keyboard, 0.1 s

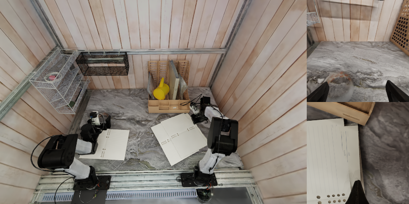R 294 830 508, -8 95 29, 95 -1 32, 0. L -359 770 502, 8 18 98, 100 -7 -7, 93. Camera 879, -1 77 64, 100 1 0

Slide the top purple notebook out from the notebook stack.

-
